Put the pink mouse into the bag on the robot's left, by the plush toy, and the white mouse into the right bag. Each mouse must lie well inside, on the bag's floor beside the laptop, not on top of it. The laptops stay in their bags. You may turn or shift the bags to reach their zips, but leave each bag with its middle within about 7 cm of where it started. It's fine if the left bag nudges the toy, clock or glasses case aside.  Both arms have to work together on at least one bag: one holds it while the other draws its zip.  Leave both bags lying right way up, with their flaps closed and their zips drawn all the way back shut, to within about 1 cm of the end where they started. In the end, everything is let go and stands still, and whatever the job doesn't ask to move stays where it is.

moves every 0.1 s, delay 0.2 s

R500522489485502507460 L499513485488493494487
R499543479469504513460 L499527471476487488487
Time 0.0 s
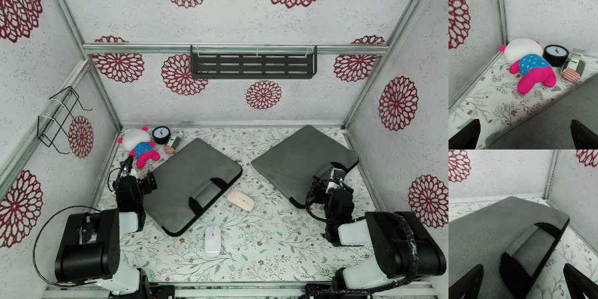C549 R598689377525528593597497475093 L414687386475535590596498528094

R500531484465508520464 L516509471475484484493
R500513494466512524484 L532486479479482482500
R502504501466516526492 L552476483481482481500
R502506500463518526500 L559481480480481481500
R504515496459521525500 L561496473477480483500
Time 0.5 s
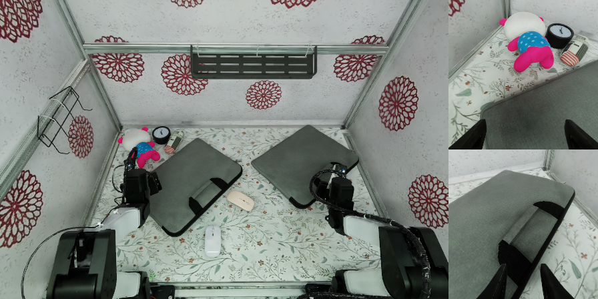C549 R598691379523558578594509467038 L426684382475556579592488538081

R503521493456522524500 L561505470476479485500
R503521493456523522500 L561512469474479488500
R503515495458524520500 L561512470475479489500
R503511500463523516500 L561511471476478491500
R503509502467522513500 L560510471477478492500
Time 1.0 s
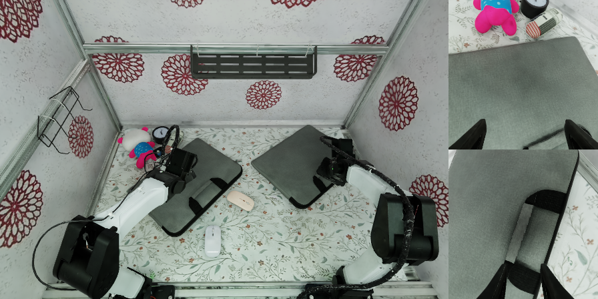C549 R602691389517589542578513439038 L460680377481579559583481552081

R502511503474517509500 L561513470475478493500
R502511505479514507500 L561516468474478494500
R501512498484510505500 L561519471474478494500
R500512495487507503500 L561522474474479495500
R499509488490504502500 L558527482478482495500
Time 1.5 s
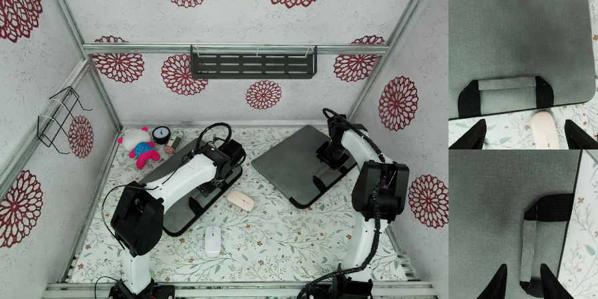C549 R604694400512598516563505423038 L492683372484593534569486571081

R499505489493503501500 L555532488482485496500
R499503491495502501500 L536536487486489499500
R500502493496502501500 L522537486488492502500
R500502494496501501500 L503529483490495504500
R500502494496501501500 L495520487492496505500
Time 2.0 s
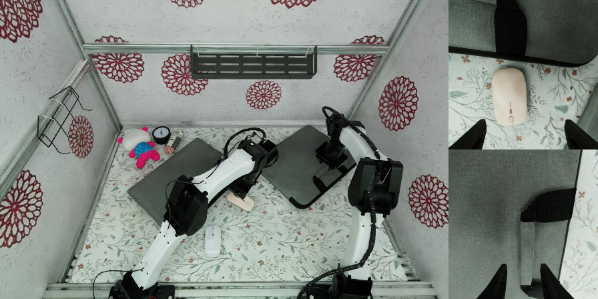C549 R604696399511599511561502421038 L516696372490598517557492582081

R500502496497501500500 L492511489494497504500
R500502497 L492509491495498505500
R500501498 L492509491495499505500
L492508492496499505500
L492509492496499505500
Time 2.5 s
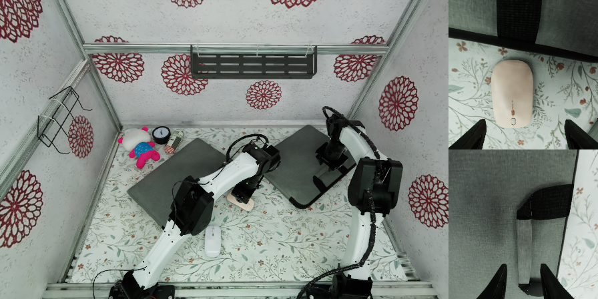C549 R604696397510599508560500420038 L517699370489599513555495584081

L491509492496499505500
L492508492496499505500
L493507493496499504500
L495504495498500503500
L498501497
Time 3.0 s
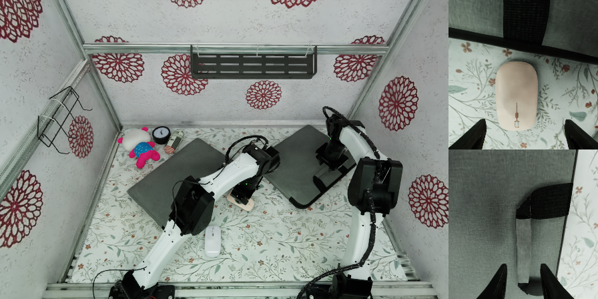C549 R604696397510599507560500420038 L516701369486598510554499584081

hold
L501497500
L501496501
L500496502
L500496502
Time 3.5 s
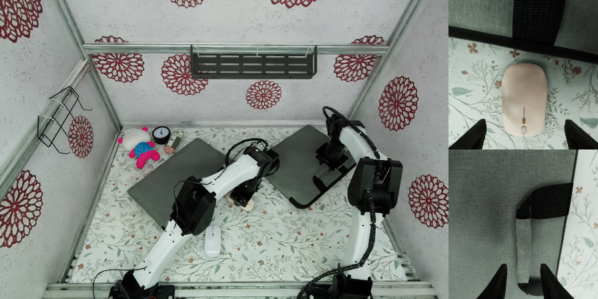C549 R604696398511599508560500420038 L515703368484598509554501584081

L500496502
L500496502
L500496502
L500496502
R500508502501500500500 L502506504501499498500
R500516505502500500500 L503515507502497496500
R499522503 L502521506502498497500
R499527498499501501500 L502521504502498497500
R499524496 L504514505502498497500
R499519496498501501500 L503510505502498497500
R499512496 L503504505502499497500
R499510497 L502503504
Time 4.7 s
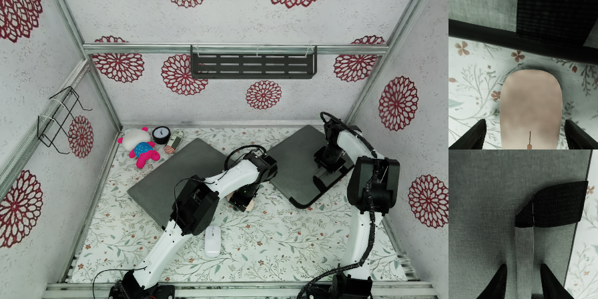C549 R604702398511599508560500420038 L515710367484598508553502585081

R499510497 L502500504
R499510497 L502498504
R499510497 L502498504
R498510497 L502498504
R498510497 L501498503
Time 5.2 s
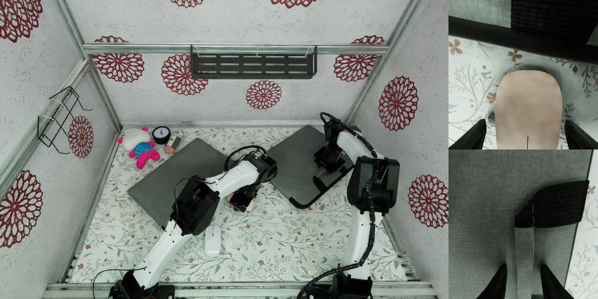C549 R604702398511599508560500420038 L515711367484598509553501585081

R499510497 L501498502
R499510497499500500461 L500498502500499499468
R499510497499500500461 L500498501500499499468
R498510496499500501484 L500498500500499500484
R499510495498500501488 L501499500500500500493
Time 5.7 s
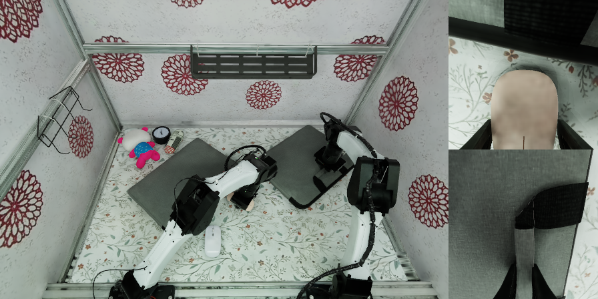C549 R604702398511599508560500420013 L515711368485598509553500585056

R499510495498500501488 L501499499500500500493
R498510495498500501488 L501498500500500500493
R497497487494503502490 L499495498
R496484479490505502490 L498491497499500501490
R492466484493511502490 L501486498500501499490
R488449489496517501490 L505480499502502498490
R484444489500523501490 L508477492503504496504
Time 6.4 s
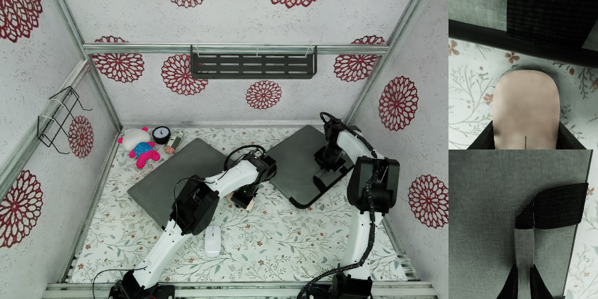C549 R603700398511599506558498418013 L514710368484598509552501585056

R482447489504527501490 L509474483504507495500
R484463480503530500490 L508481469502510497490
R485468473502532500490 L509490459501512498490
R487469470502531499490 L509502456500513499490
R489469468502529499490 L507511457500513500504
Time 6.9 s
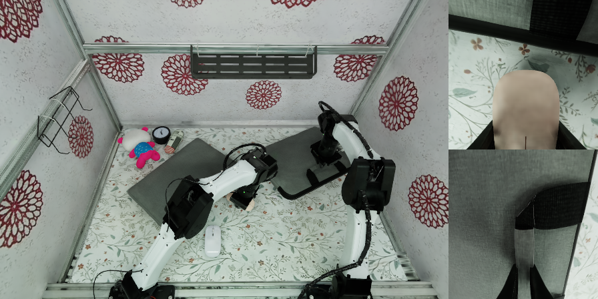C549 R595693396511599503535499406013 L515703359488599512558497581056

R493469476504525498490 L505514466500511500500
R496469485507521498490 L505514473500509499490
R500478492509516498490 L505512484501507499490
R502487495510512498490 L504511490500505499490
R505504488507509498490 L504508495501504499504
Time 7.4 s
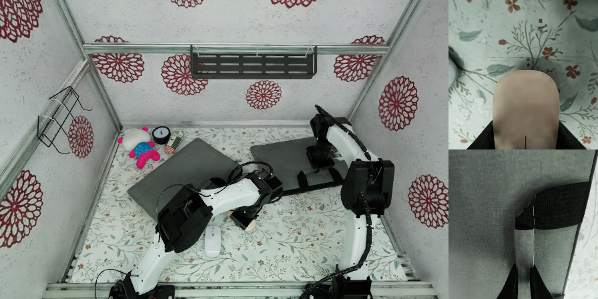C549 R590693391510599501516499401013 L514708346486598511566501576056

R507516482504506497490 L504507496500504499500
R507515479502503497490 L503505496500504500490
R507508480500501497490 L503504497500504500490
R507503483499501497490 L502503496500503500490
R507503483496501497490 L502503496500503500504
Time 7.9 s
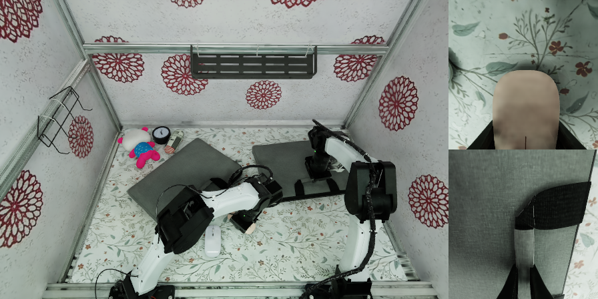C549 R590702386510599505512504401013 L514710346487598512566500575056

R507504483494501497490 L501503496500503501500
R507504483494501497490 L502503496500503501490
R507504483494501497526 L501502497500503500518
R507504483494501497526 L500502498500502500519
R506503483493500497520 L499501500500501500513
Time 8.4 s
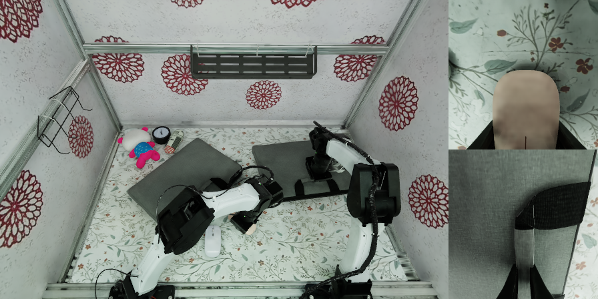C549 R590702387510599507512506401018 L515710345487598512568500574061

R505502484493500498500
R504502484494500498500
R504502485494500498500
R501492482491493500500 L502488502500506500500
R497483481489485502500 L503477503500512500500
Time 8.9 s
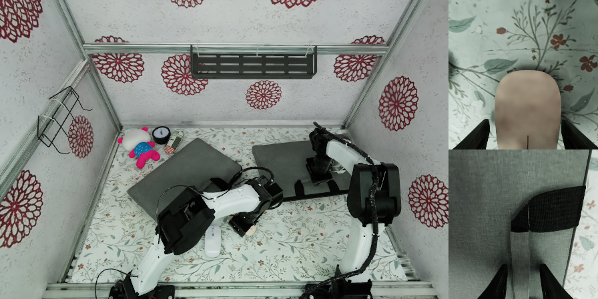C549 R591702385513599505511504401037 L515711345487598512568500573074

R496474486490469505500 L512458507506526496500
R494466494492456508500 L520442510512539491500
R493469501495443512500 L523442506518550491460
R492474504497435515500 L524450502523557494460
R491481505499429517500 L520470497524555500470
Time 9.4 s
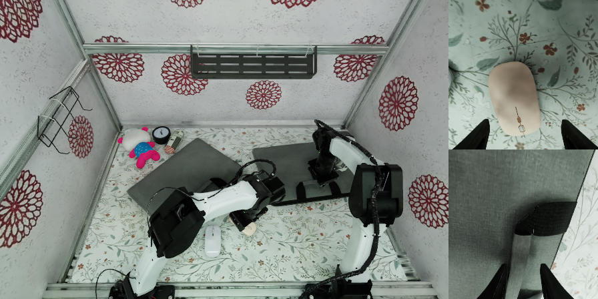C549 R593696380509600496549493413038 L519693346505597524590486541045

R491484505501426518500 L521484498524551503490
R490487505503425518500 L517494501522541503495
R490490505505424518500 L514497503519532502500
R491494505507423518500 L511500504514522501500
R492497505508422518500 L510501505511514500500
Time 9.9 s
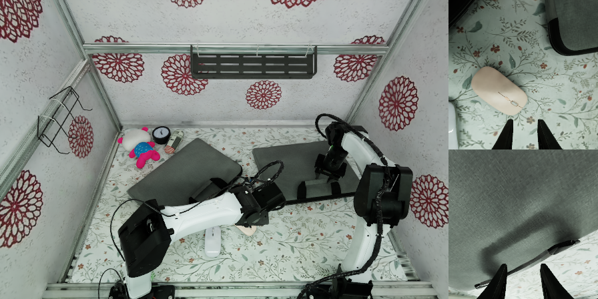C549 R594692381495600497594504467038 L522689341519591536598485486025

R493496509512424519500 L509501506508508499500
R492490519520425522500 L508500506506504499500
R491486523525426523500 L507497506504502498500
R491487524527427524500 L507496506504501498500
R491489524529430524500 L507497505503500498500
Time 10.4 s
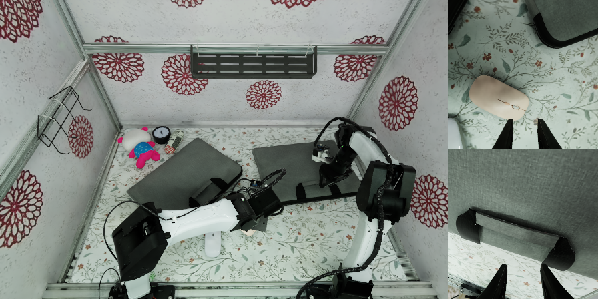C549 R597695376481597486584523550038 L523690341522589539596488473025

R491491524530432524500 L506497506503500498500
R492492523530439522500 L506498505503499498500
R492492524530445520500 L505498504
R492493524527457517500 L503500502
R492494524524466515500 L502501501
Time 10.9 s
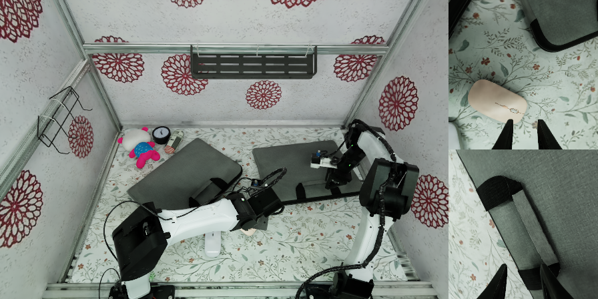C549 R599696377467593486520521596038 L524689343524588541595487472025

R492494522520476512500
R491495521516484510500
R491492520514490508500
R491491520512494507500
R491491520511497507500
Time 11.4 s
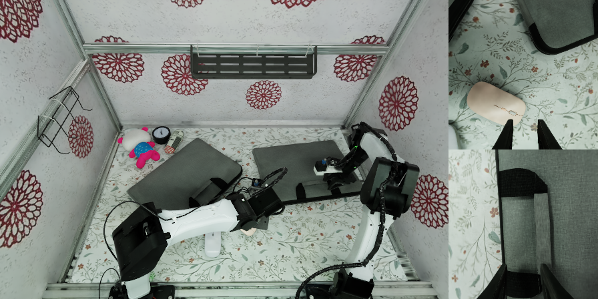C549 R600698378462592486490511599038 L524689343524587542595487472025

R491491520511498506500
R491491520510499506500
R491491520510499506500
R493491519509499505500
R495494515507500503500
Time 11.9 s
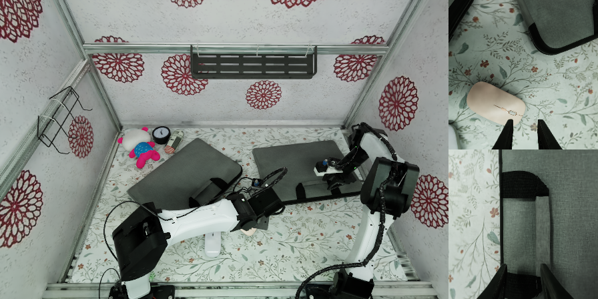C549 R599697379460591488488507599038 L524689343524587542595487473025

R497497509504500502500
R498500504
R499500502
hold
hold
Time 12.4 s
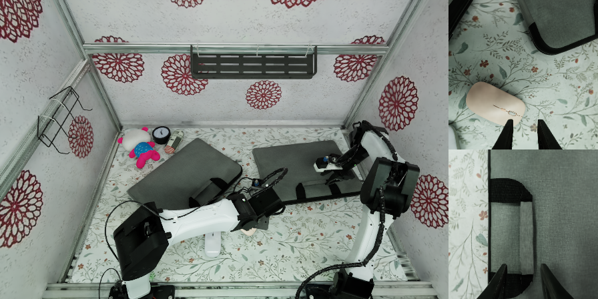C549 R598695383457590494488501599038 L524689343524588542595487473025

hold
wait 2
R498509502501500499500
R497518505503500498500
R496523503501500498500
R496525499
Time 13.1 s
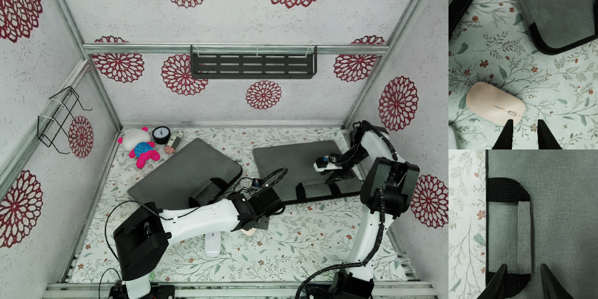C549 R598698384457590496487499599038 L524689343524588542595487473025

R498520498499501499500
R500518495497502500500
R500512495497502500500
R500511495497502500500
R500511495497502500500
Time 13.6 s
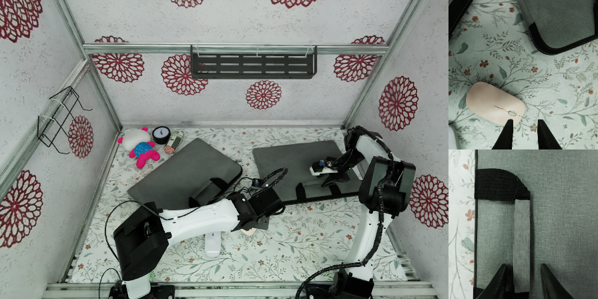C549 R597702384458591496486498599038 L524689343524588542595487473025

R500511495497502500500
R500511495497502500500
R500511495497502500500
R500510495497501500462
R500510495497501499462
R500510499499500499483
R501510498499500498487
R501510498499500498488
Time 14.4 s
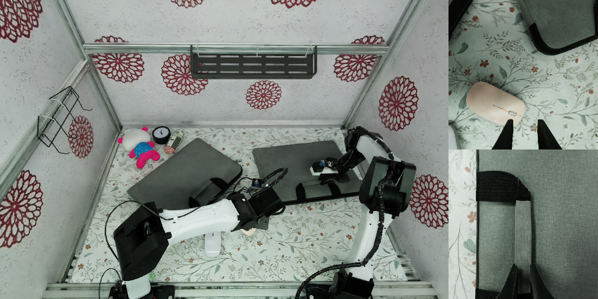C549 R596702383457590495487499599013 L524689343524588542595487473025

R501510498499500498488
R496495494495502499490
R491479490492505500490
R490464503495511499490
R491448515499518499490
R490444521503526499490
R490446523506532499490
R489456513505537500490
